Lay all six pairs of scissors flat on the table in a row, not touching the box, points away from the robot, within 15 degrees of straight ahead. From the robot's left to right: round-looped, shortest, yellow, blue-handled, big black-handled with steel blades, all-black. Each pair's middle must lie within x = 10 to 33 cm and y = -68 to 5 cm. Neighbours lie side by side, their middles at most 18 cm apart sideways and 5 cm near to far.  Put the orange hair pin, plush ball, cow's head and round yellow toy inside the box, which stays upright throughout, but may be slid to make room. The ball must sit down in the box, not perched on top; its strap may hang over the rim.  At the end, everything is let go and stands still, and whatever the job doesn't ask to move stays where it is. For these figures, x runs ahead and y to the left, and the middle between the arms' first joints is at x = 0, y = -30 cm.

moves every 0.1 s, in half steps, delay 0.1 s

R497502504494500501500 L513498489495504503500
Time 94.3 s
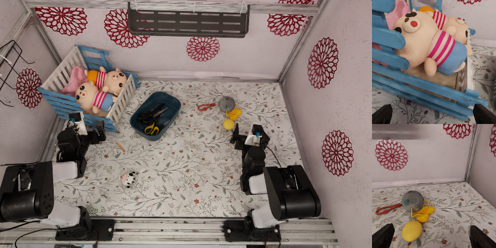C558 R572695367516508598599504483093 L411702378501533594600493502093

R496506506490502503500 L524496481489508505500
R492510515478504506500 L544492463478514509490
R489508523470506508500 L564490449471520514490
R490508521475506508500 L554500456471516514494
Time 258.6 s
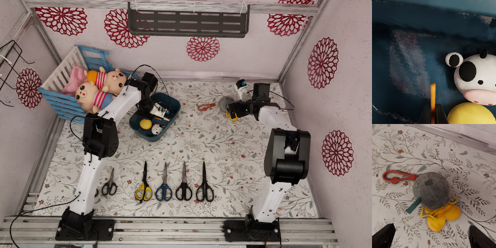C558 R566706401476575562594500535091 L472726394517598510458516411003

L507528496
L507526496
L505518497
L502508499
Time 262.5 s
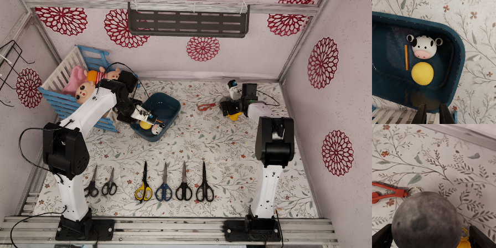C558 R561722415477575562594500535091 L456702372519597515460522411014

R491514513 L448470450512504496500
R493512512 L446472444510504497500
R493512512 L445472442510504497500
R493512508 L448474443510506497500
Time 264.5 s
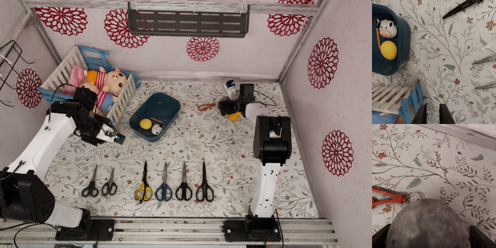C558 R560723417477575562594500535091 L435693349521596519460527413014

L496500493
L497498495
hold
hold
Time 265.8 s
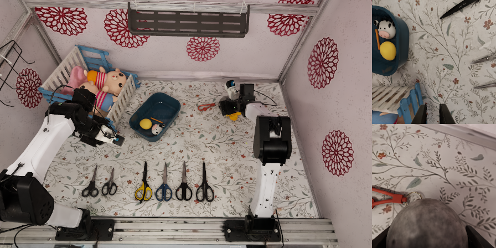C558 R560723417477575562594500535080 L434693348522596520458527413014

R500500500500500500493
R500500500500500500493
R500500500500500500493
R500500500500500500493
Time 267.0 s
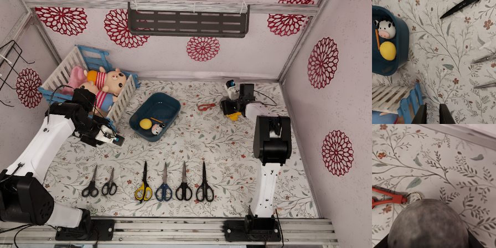C558 R560723417477575562594500535067 L434693348522596520458527413014

R496414491
R493382481
R490352476
R487342473507500501500
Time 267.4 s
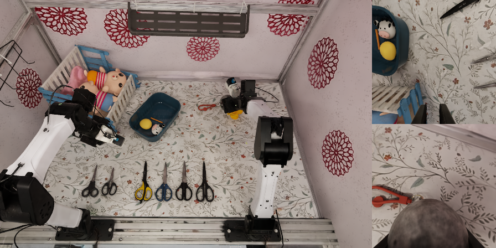C558 R560714415477576560594501535067 L434693348522596520458527413014

R485350469
R484386468
R487418469
R491452473
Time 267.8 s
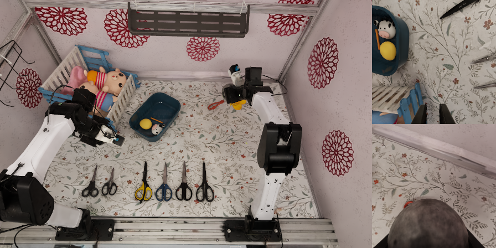C558 R558695413476574563594500535067 L434693348522596520458527413014

R495468480
R496470487
R496466491
R495464494
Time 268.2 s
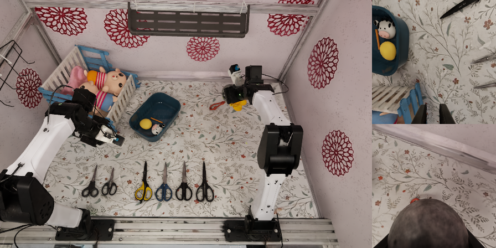C558 R558696411477576560594501535067 L434693348522596520458527413014

R496462496
R495464498506502499500
R496470500
R498484501
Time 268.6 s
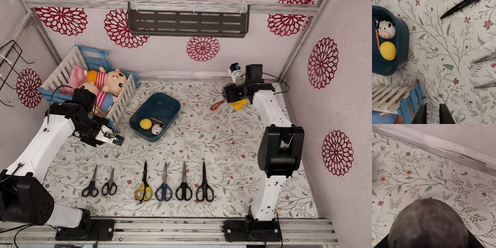C558 R557691411477575562594500535067 L434693348522596520458527413014

hold
R504510498
R502510499
R502510499
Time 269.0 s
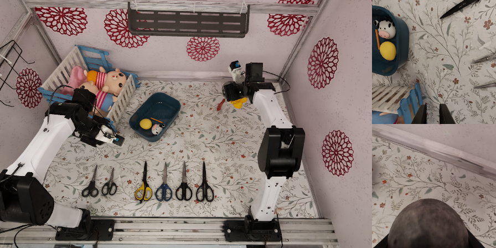C558 R557690411477574563594500534067 L434693348522596520458527413014

R502508499
R502508499
R502508499
R502508499
R502508499
R502508499
R502508499
R502508499
R500508500
R500508500
R500508500
R500508500
R500506500
R500506500
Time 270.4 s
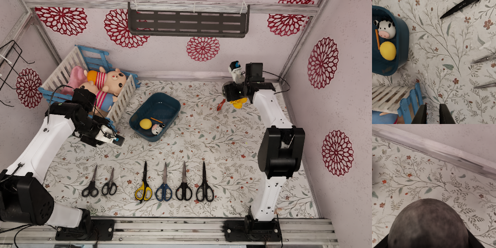C558 R557690411477574563594500534067 L434693348522596520458527413014

R500506500
R500506500
hold
hold
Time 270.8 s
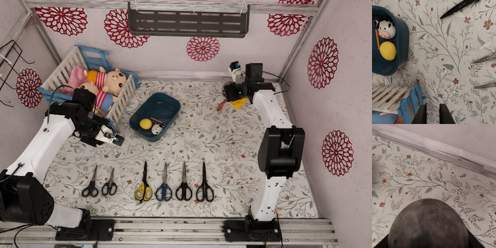C558 R557691410477575563594500534067 L434693348522596520458527413014

hold
R483500502501498502500
R467498501501496502500
R439494499504494503500
R415490499506492504500
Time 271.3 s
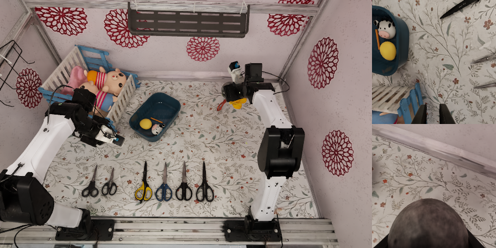C558 R555691410476575562594500535067 L434693348522596520458527413014

R413486500506492504500
R414478502509494505500
R418474505512496505500
R415472508513496505500
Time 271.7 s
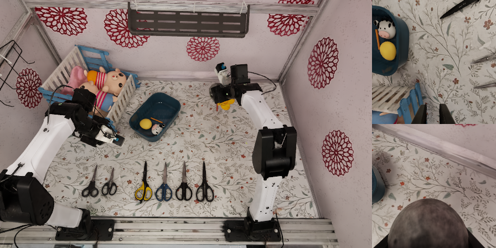C558 R540691409472574561591501541067 L434693348522596520458527413014

R437474509511498504500
R436474509511498504500
R432472511512498505500
R419468513513498505500
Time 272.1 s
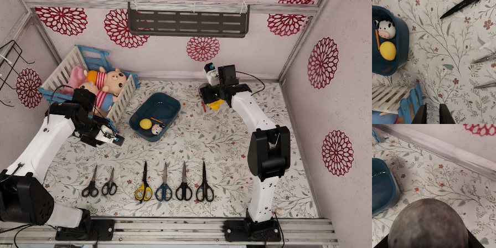C558 R530690408469573561590501544067 L434693348522596520458527413014

R431466514513498505500
R429460515514498506500
R427458516516498505500
R415458517517498507500
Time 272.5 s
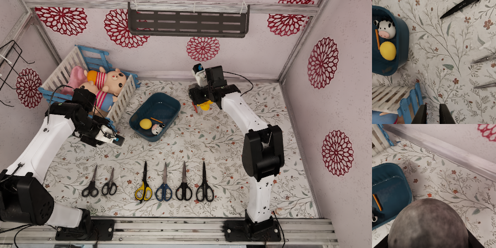C558 R518689408466571562588501547067 L434693348522596520458527413014

R432464516514498506500
R428462513514496506500
R427460514514498506500
R414456516517496507500
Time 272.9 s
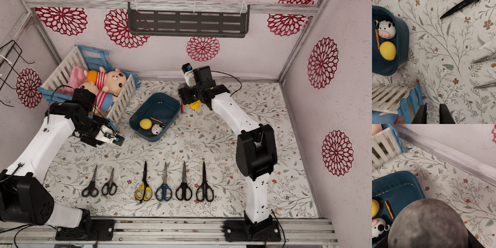C558 R507688408463569563587501550066 L434693348522596520458527413014

R432462511514498506500
R427464509512496507500
R427462511512498507500
R415458513515498508500
